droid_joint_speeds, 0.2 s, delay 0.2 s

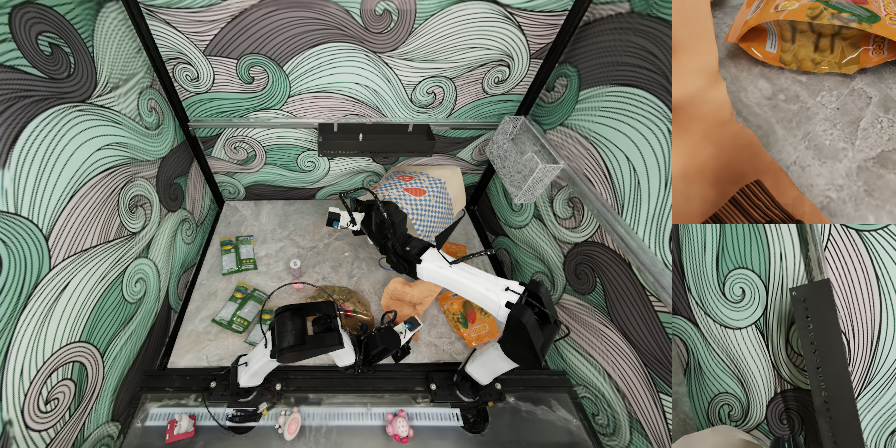R joints 44 91 73 10 21 -71, 397 5 348, 91 39 -13, 22 -21 95, 3. L joints -78 123 48 50 -17 -5, 144 -173 29, 45 -79 -42, -87 -48 -4, 6. Camera -153 60 887, 65 0 -76, 0 -100 0

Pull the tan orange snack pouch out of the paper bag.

[-0.20, 0.10, 0.75, -0.79, -0.14, 0.32, 1.00, 0.01, -0.20, 0.04, -0.22, 0.03, 0.01, 0.95]
